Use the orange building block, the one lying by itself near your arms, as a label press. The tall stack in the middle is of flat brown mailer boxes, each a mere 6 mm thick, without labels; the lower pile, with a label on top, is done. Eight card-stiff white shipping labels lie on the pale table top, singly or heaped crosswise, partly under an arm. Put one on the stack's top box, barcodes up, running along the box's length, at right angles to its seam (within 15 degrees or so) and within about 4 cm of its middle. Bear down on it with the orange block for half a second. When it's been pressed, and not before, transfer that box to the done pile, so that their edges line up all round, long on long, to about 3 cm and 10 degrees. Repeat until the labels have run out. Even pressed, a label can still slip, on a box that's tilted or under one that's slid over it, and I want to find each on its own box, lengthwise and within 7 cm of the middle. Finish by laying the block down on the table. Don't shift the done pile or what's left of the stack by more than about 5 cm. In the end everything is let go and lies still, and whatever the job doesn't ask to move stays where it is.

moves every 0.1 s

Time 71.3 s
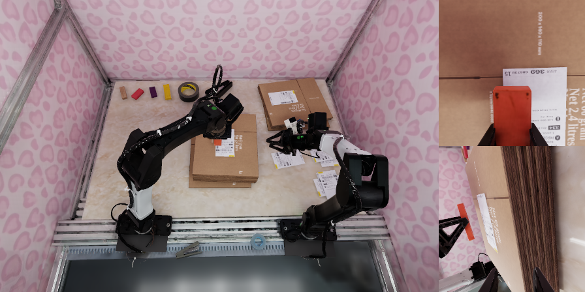C561 R553709371413544522542590488032 L502707374505592539600494500029

R496501503518496527500 L524532492496499506490
R492506502513496522500 L509539491494499508490
R490501502509497515500 L495549485490500512490
R489497502507498510500 L488558480487501515490
R487492500506498507500 L485557479486501515490
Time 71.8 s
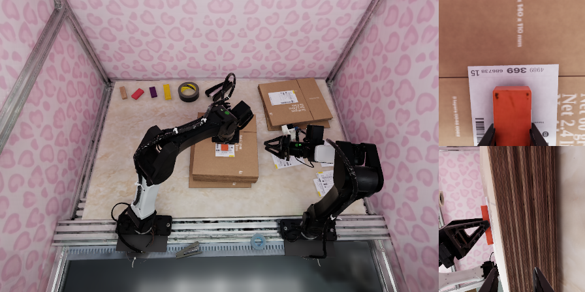C561 R550716372407526525525596491032 L507715373501593536600498501029

R485493497505497505500 L483555477486501515490
R486495495503496504500 L484554478486501514490
R490497494502497504500 L484553479487501514490
R494498494502498503500 L484553479487501514490
R496498493503498502500 L484553479487501514490
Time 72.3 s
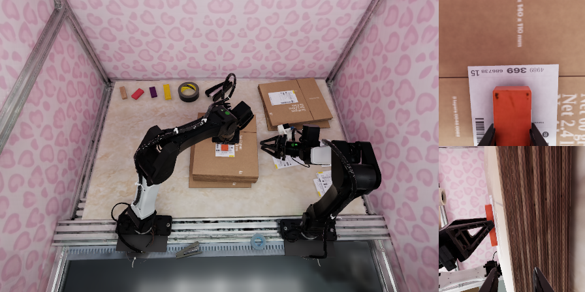C561 R546716372406524524522597492032 L507716373501593536600499501029

R497497494503497502500 L484553479487501514490
R498497494503497502500 L483552479487501514490
R498497494503497502500 L491519490495500508490
R498497494503497502500 L499485500503500501490
R498497494503498502500 L500481500502501501490
R498497495503498502500 L500478500502502501490
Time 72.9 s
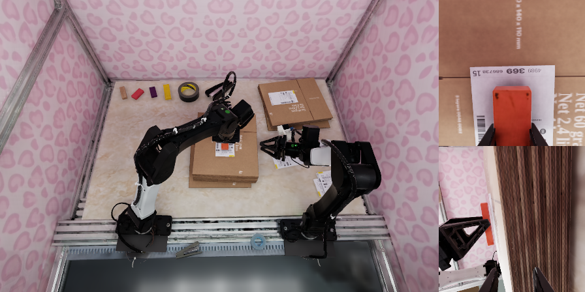C561 R546717371405523523522597492032 L507713373502593537600498501029

R499497496503498501500 L485481506502504501490
R499496499 L468486510501506502490
R500497500 L445494517500506503490
R500497500 L431503522499506503490
R500498501 L426510523499506503490
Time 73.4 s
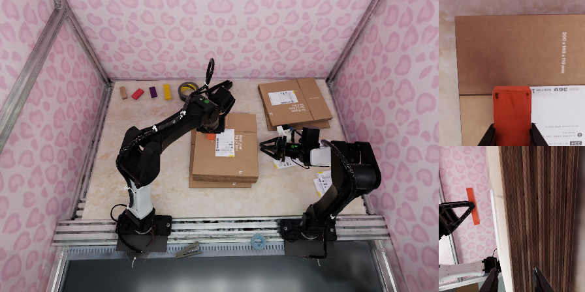C561 R545716370405522522521598495032 L489706381502592539600497502029

L429512523499506502490
L445514518499505501490
L459515515500504500490
L484521506499504500490
L499525499499503500490
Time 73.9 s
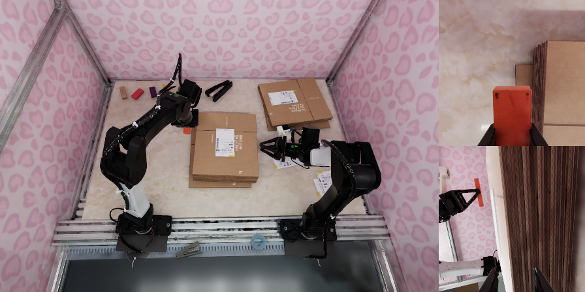C561 R545716370405522522521598495032 L468710388500592540600498504029

L506525494498503500490
L506525492496503501490
L505520493496503501490
L505517494496503501490
L505517493496503501490
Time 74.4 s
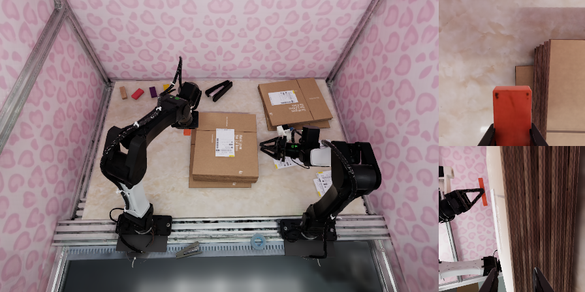C561 R545716370405522522521598495032 L468712389500592540600498504029

L504517492496503501490
L504517492496503501490
L504517492496503501490
L504514493496503501490
L503510496497502501490
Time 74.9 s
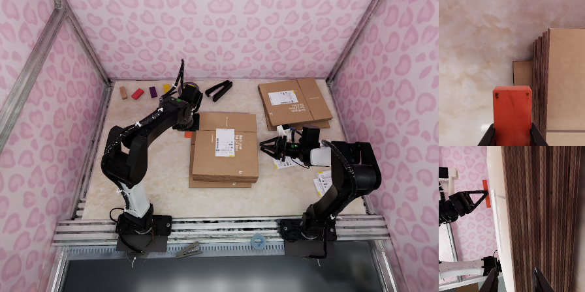C561 R545716370405521522521598495032 L469715387501592538600498502029

L501507498
L500504499
hold
hold
hold
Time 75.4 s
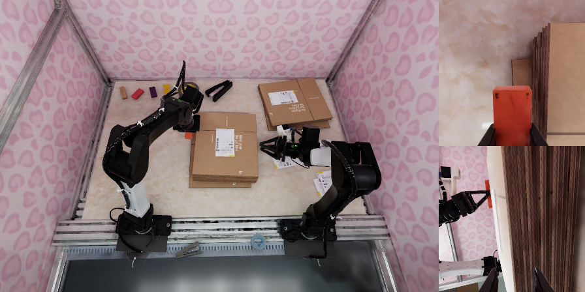C561 R545716370405521522521598495032 L469716387501593537600499501029

R500500500500500500489 L503501498500499500490
R500500500500500500489 L506502496500498500490
R500500500500500500494 L511502492
L514501490500497500490
L515500489500496500490
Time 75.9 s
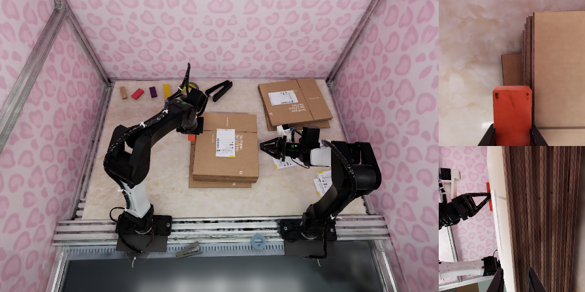C561 R545716370405521522521598495022 L473717384501593537600499500029

L517500488500496500490
L519500486500496500490
L520500485499497500490
L519501485
L516501487498498499490
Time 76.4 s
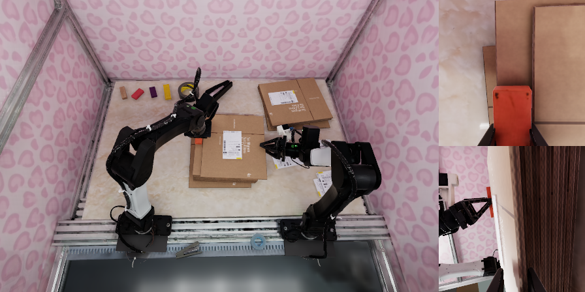C561 R545716371405522522521598495022 L480717381499592539600500501029

L510500490
L506500493498500499490
R500500500500500501479 L500496493497501499490
R500500500500500501479 L496492493497502499490
R500501500499500500490 L479486491497504499490
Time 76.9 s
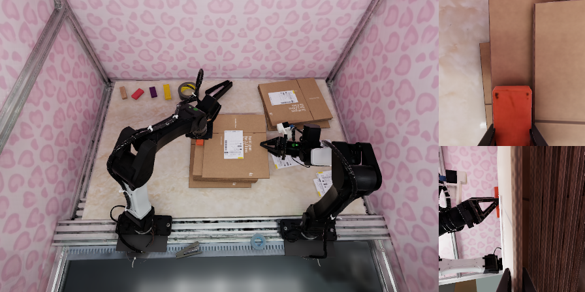C561 R545713371404518521519598501009 L481717379499593538600501500029

R501510498493502499492 L463481489498505499490
R501505500495502500493 L442477486499503498490
R500498502496502502493 L430475487
R500485503500501507493 L439479489501500499490
R500473504503501511493 L453485490501500500490
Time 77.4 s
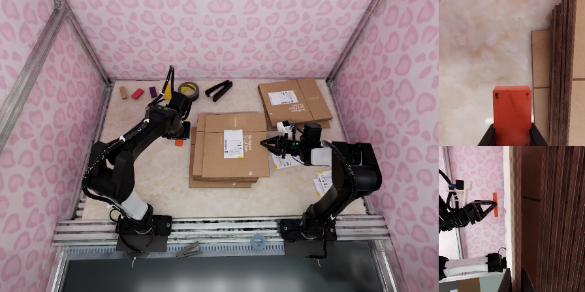C561 R545711371403516520516599501008 L461712376501593537600498501029

R501471501505501513494 L475491492500500500490
R502470498507501515495 L488494494
R503484498504501512495 L495493496
R502493495502499510495 L496493497
R502492495504498507495 L496493497
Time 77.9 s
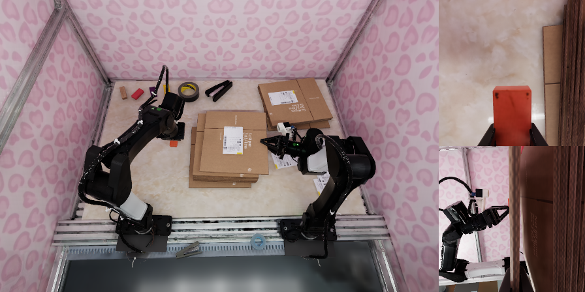C561 R544708372403502525501600495006 L456712374501593536600499500029

R502490495506498504495 L496493497
R502488494507497502495 L496493497
R502490494507497501495 L497494498
R502492494506497500495 L498497499
R502493494506497500495
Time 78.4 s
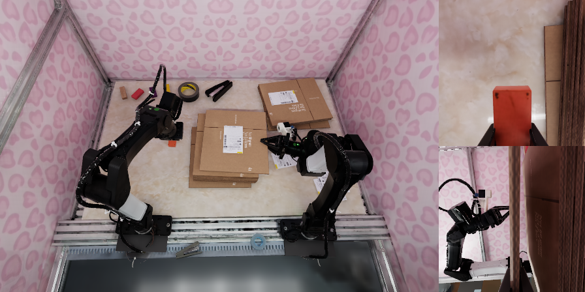C561 R544707372403500524498600496006 L455710373501593537600498501029

R502494495506498500495
R501495496505499500495
R501496498504499500495
R500498500
hold
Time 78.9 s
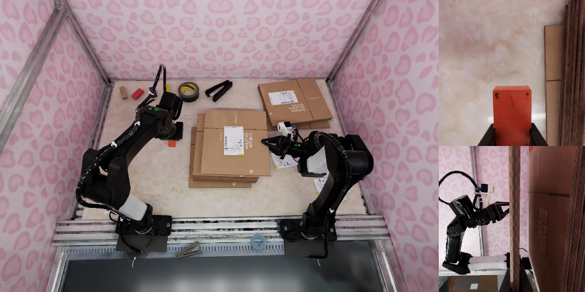C561 R544705370402498522498600501006 L455710373501593536600498501029

hold
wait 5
R505500508500506500495
R510499515500511500495
R521498526500520500495
R530498535500527500495
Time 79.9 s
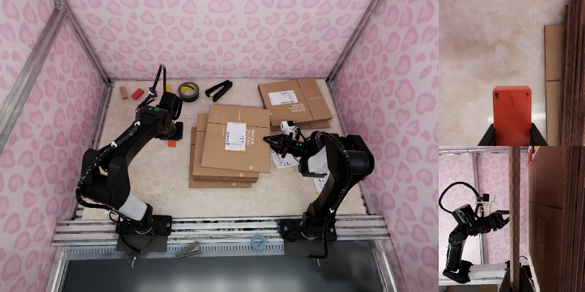C561 R548705375405498532498600500006 L455710373501593536600498501029

R539497542500535500495
R545496545500539500495
R549495546500541500495
R552492546501542499495
R554492544501542499495
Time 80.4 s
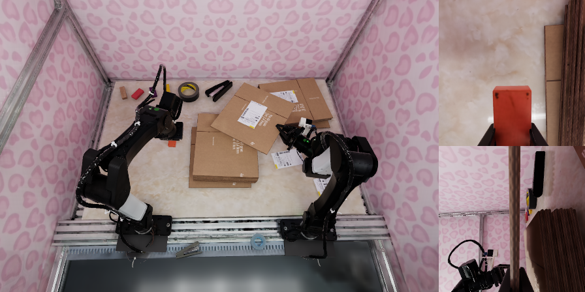C561 R562706389426500567499600499006 L455710373501593536600498501029

R556493542501542499495
R558494541501542499495
R560493540502543499495
R559494538502542499495
R558497536501541499495
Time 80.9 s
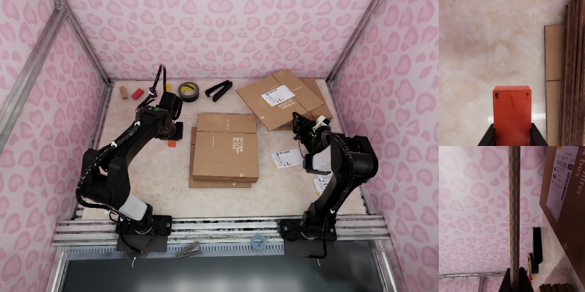C561 R582704403467501594501600500006 L455710373501593536600498501029

R549503532500536500495
R541507529499531500495
R528514522497523500495
R518518516496516500495
R508525509495508500495
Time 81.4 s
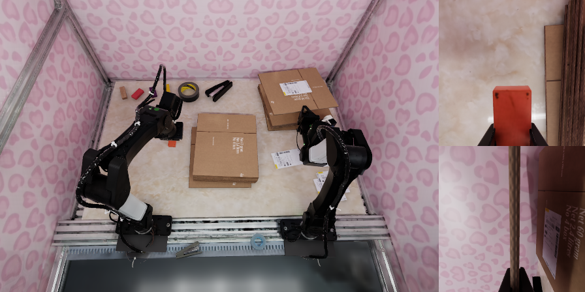C561 R596707413501502600501600498006 L455710373501593536600498501029

R501530505493503500495
R499529503493501500495
R498525503494501500495
R498522503494501500514
R498523501492501500505
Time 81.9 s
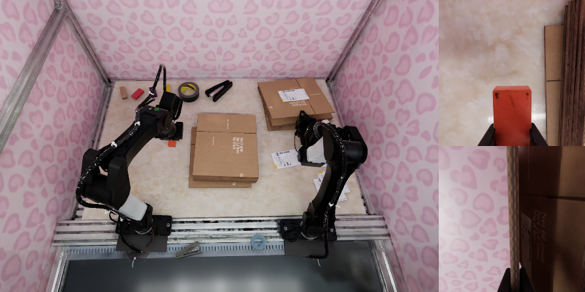C561 R597717414503512599501599488008 L455710373501593536600498501029

R498530498485500501521
R498535496478500501514
R497530496478500501510
R497519495481500501500
R497520490475500502500
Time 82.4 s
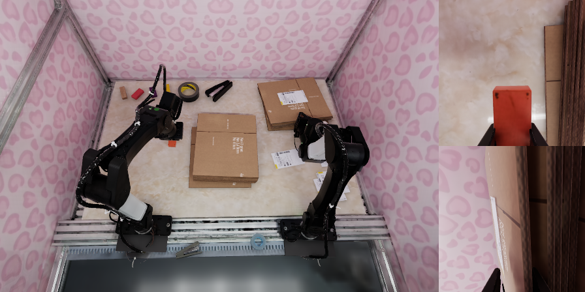C561 R597724414503529596499596471028 L455710373501593537600498501029

R496523486470500502500
R496519483469500502500
R496515481470500502500
R495512474473500502500
R495510468476500501500
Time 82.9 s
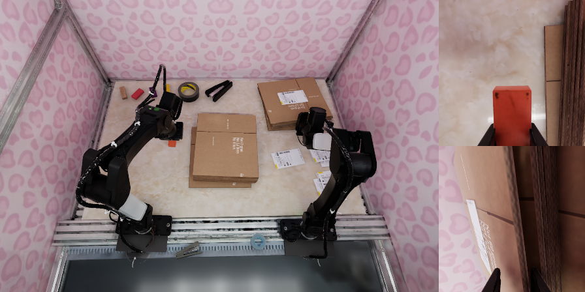C561 R597724411502554584497584446028 L455710373501593537600498501029

R492512452473500500505
R491514440470500499505
R485508420461499495521
R482504403453498492519
R479498396447496487540
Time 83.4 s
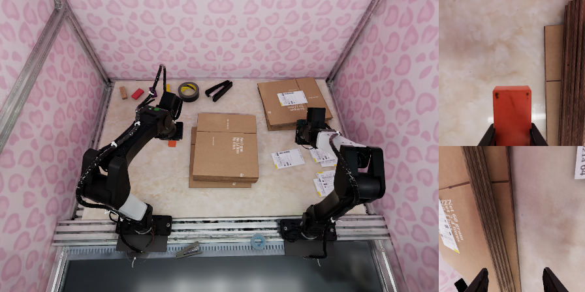C561 R591721389502580560501560420057 L455710373501593537600498501029

R480491396444494482532
R482495409446492479530
R484500418449491477515
R489508442461492481508
R493512462472494485500
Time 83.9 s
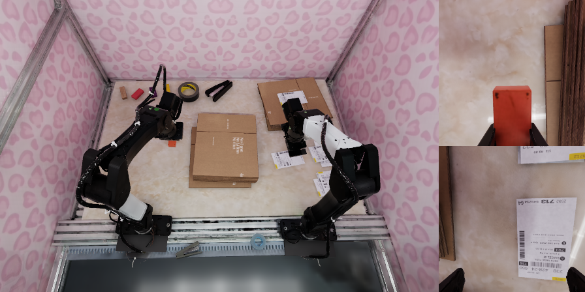C561 R579717370514597520521517404094 L455710373501593536600498501029

R501508474482497490500
R506502482489499492500
R507500485492500493500
R507500486493500494500
R506500487493499494500
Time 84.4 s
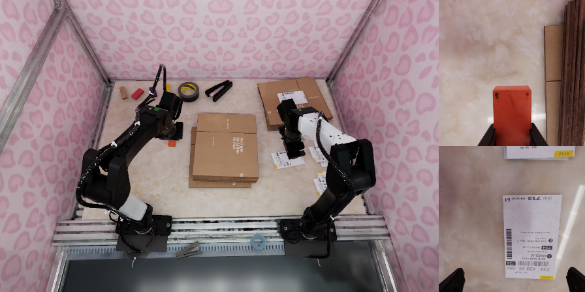C561 R579717368517598513523509403094 L455710374501593537600498501029

R506501487493499495500
R505501489494499495500
R504501491496500497500
R503501495497500498500
R502500498
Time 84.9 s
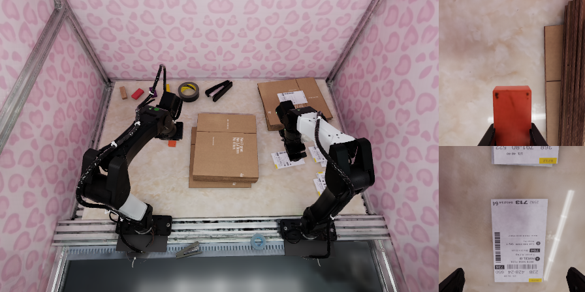C561 R580717365521597508524503403094 L455710374501593537600498501029

hold
hold
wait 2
R499505505503500501500
R499511509505500502500
R500524509505500502500
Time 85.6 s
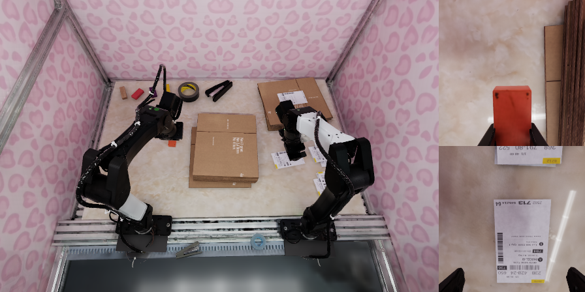C561 R580717366521597509524504403094 L455710374501593537600498501029

R502536505504499501500
R502540500501499501500
R503537498500499500500
R503527500
R503521500501500501500
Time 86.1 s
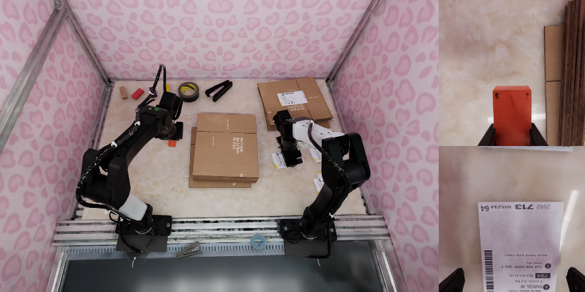C561 R580731365521597509524504403094 L455710374501593537600498501029

R503517500
R502516499500500500500
R502514497
R502512496
R502511496
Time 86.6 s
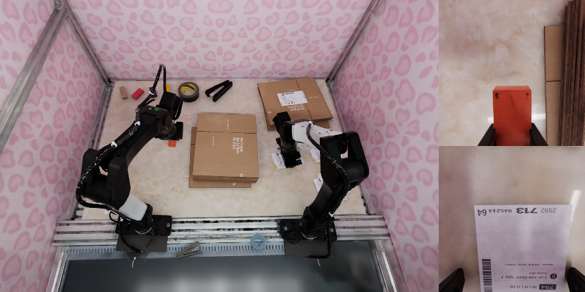C561 R580733365521597509524504403094 L455710374501593537600498501029

R502511495499499500500
R502511496499499500469
R502511495499499500469
R502511494498499500483
R502511493497499500490
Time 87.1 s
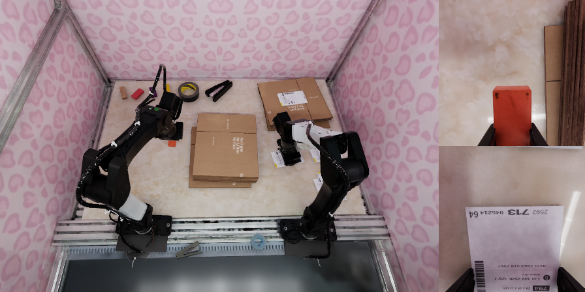C561 R581733365522597509524504403074 L455710374501593537600498501029

R503505488495499500490
R503499485493499500490
R498482483492495499490
R493465481490491499490
R479447488492482500490
R465433500497475502490
R451436507500467504490
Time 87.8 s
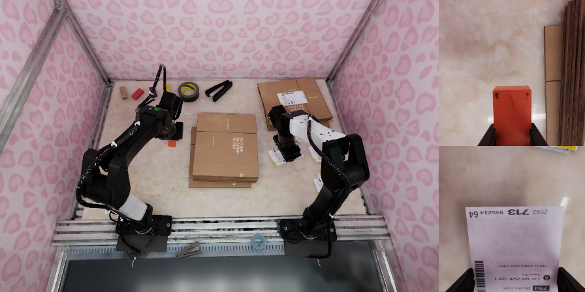C561 R574720365522597508541499409074 L455710374501593537600498501029

R445445508500463504490
R439465507499457503490
R434478508499453502490
R432492507498450501490
R431499507497450500490
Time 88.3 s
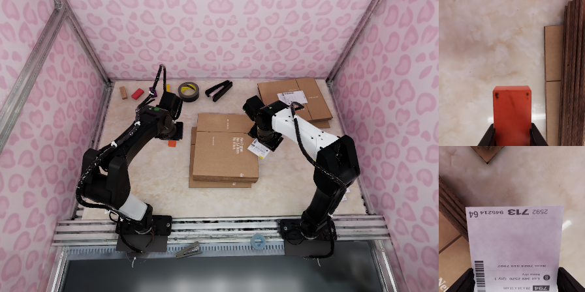C561 R549708371512597519583501444074 L455710374501593537600498501029

R429500508498453501490
R426498510499456502490
R426498511500462503490
R428499510500468503490
R443499508501477503490
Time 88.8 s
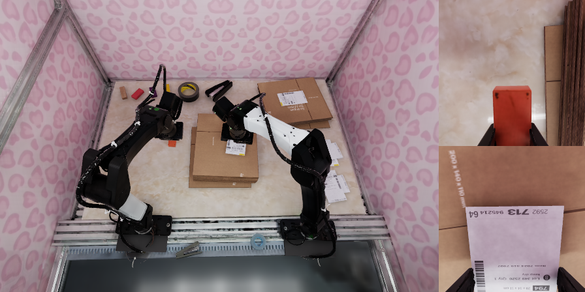C561 R520710376502598522599500490074 L455710374501593537600498501029

R457498505501485503490
R477497501500492503490
R487495501500496503490
R493495499499497502490
R493495499499497502490
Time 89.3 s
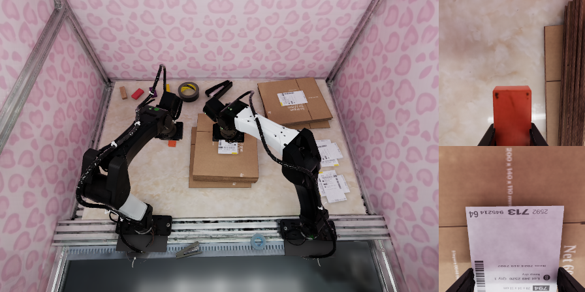C561 R513710378500597523600500498074 L455710374501593537600498501029

R493496499499498503490
R493497499499498503490
R494498499
R496498499
R497498499
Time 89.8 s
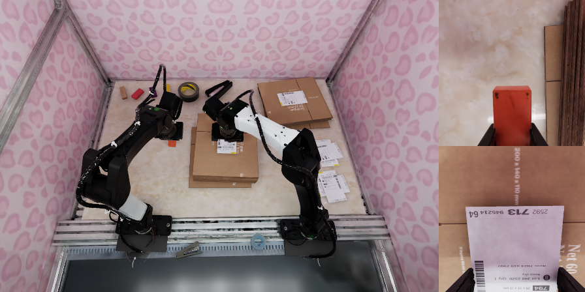C561 R512710377498598522600502500074 L455710374501593537600498501029

hold
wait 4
R498504503502500501490
R497508504
R499513502
R502519499
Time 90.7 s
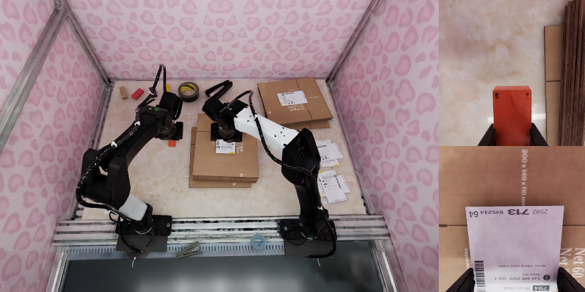C561 R511711378496597522600504500074 L455710374501593537600498501029

R504517497499500498490
R504511497
R503505498500500499522
R505505497499500498522
R506499496498500497515
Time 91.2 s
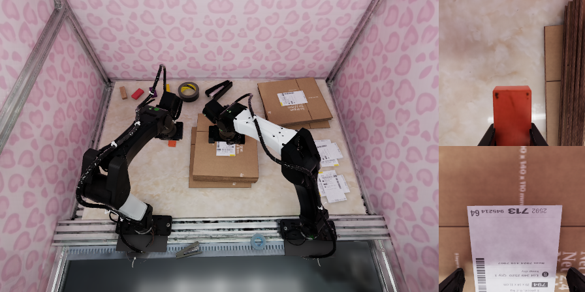C561 R511714377497598522600503500094 L455710374501593537600498501029

R507493495498501497500
R502487494498500500500
R497484493498500503500
R498478489495498513490 L500500500500498500490
R500471486493498523490
